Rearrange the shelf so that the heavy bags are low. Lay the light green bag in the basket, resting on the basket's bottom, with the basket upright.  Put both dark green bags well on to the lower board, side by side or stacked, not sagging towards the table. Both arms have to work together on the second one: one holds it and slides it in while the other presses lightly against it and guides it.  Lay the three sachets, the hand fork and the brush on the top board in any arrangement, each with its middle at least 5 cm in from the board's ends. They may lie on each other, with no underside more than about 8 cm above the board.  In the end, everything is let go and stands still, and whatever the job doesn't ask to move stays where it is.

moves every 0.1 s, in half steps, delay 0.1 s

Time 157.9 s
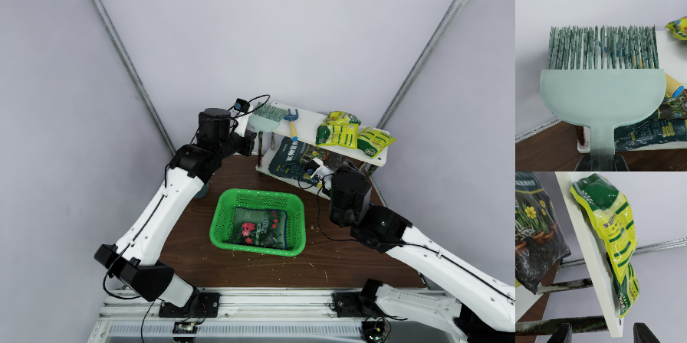C550 R566605343535515592534406503041 L500595374550533580585500447016

L556494601510498493490
L551500599510496493490
L547502597509496495490
L541514584507496496490
L536524573506496497490
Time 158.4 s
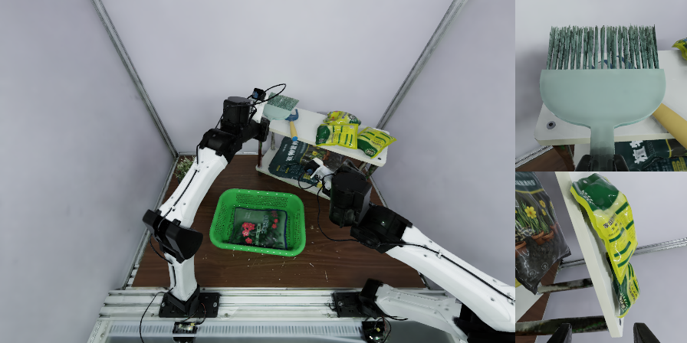C550 R566605343535515592534406503041 L511596393552529581584500446016

L527534559
L523534552
L518526543
L514518536503496497490
L508506527506496497490
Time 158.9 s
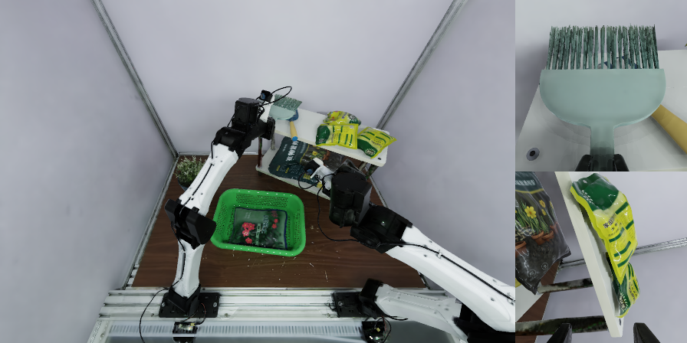C550 R566605343535515592534406503041 L515603400551531580584500446016

L505500520506496497490
L503500516506496497490
L503500516506496497490
L502500517506496497490
L502500517506496497490
L502500517506496497490
L502502514
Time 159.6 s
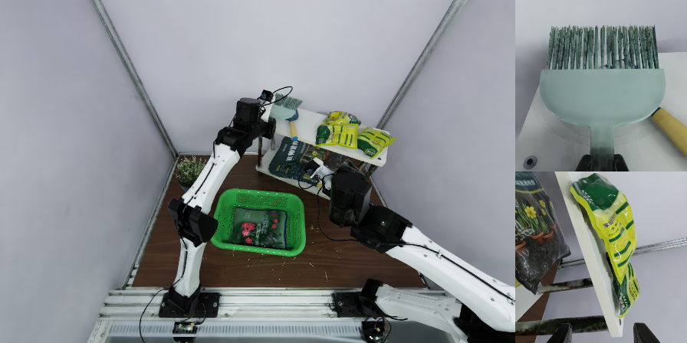C550 R566605343535515592534406503041 L516602401551529581585500447016

L501504510
L501504504
L501506501
L500510500
L500508500
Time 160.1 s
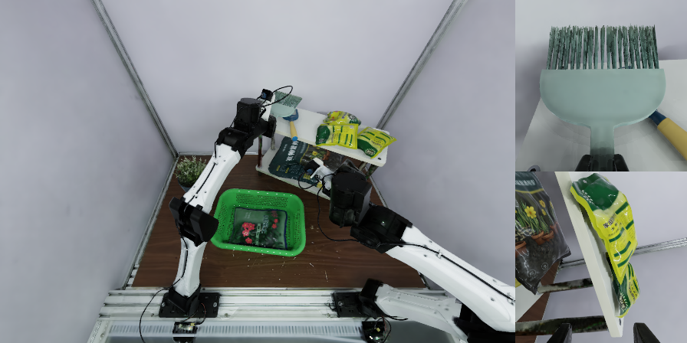C550 R566605343535515592534406503041 L516602403550527582585501448016

L501506499
hold
hold
L500498497499500499531
L499498496499500499531
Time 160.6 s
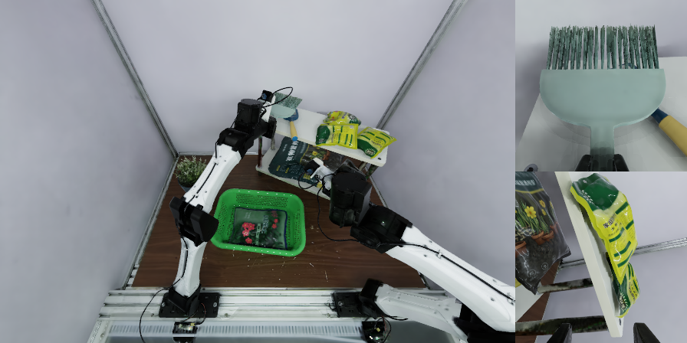C550 R566605343535515592534406503041 L516603403550528582585500448024

L500498497499500501521
L499500499
L499500499
L499504499
L492500488
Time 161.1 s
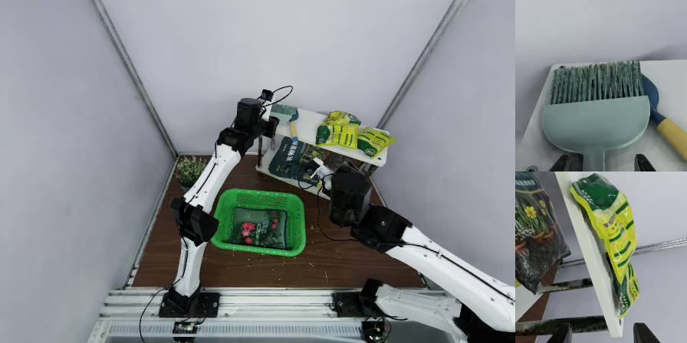C550 R566605343535515592534406503041 L516602403550527582585500448045

L486492478
L474478459
L462458440
L449424419506500497500
L440404412510500493500
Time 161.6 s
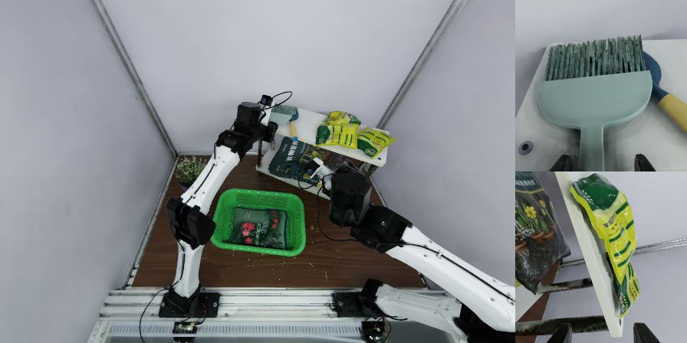C550 R566605343535515592534406503041 L514605398550533580585500448045

L427416404510500493500
L419440404507500496500
L409466405506500497500
L404474409507502496500
L407478406510504496500
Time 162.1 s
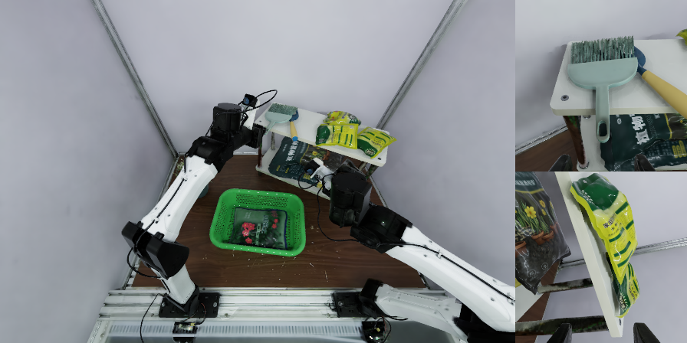C550 R566605343535515592534406503041 L498598379548533581586499449045

L413474406512506495500
L429472418513506496500
L444474432511508498500
L473480457510508499500
L490490477507508499500
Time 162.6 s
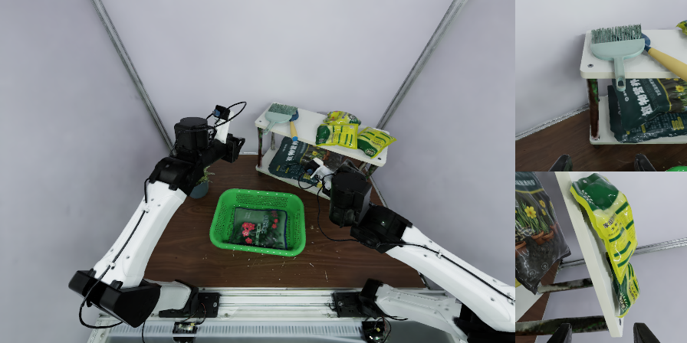C550 R566605343535515592534406503041 L483595365548529583587499450045

L499496487504506499500
L499498490503504500500
L499494490506504500500
L496492490506504500500
L496490490
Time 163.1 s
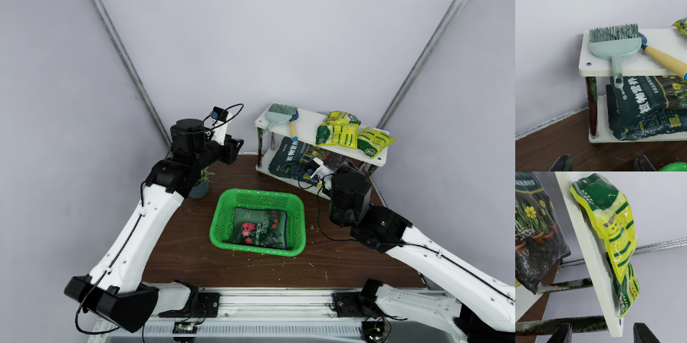C550 R566605343535515592534406503041 L484597365550530581585499448045

L495486491
L497486494
L500494497
hold
L500506503
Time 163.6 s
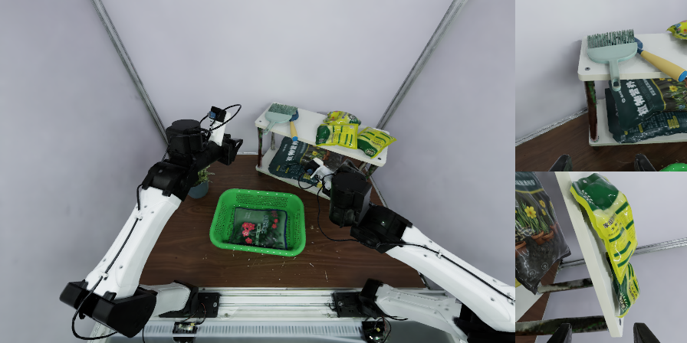C550 R566605343535515592534406503041 L483594363551527582585500447045

L500506503
L500504503
L501504501
L500504503
L500504503
L500504503
L500504503
L500504503
L500504503
L501504501
L501504501
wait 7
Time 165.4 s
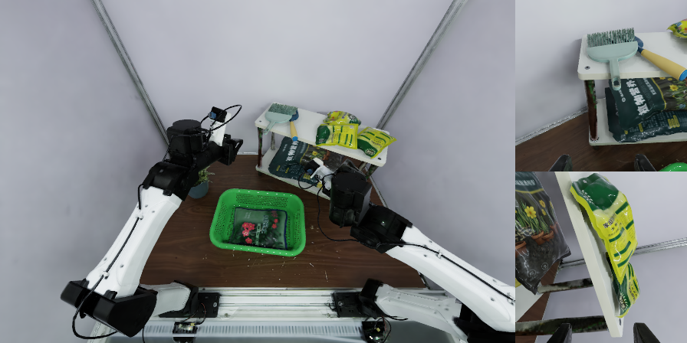C550 R566605343535515592534406503041 L483594364551527582585500447045

done
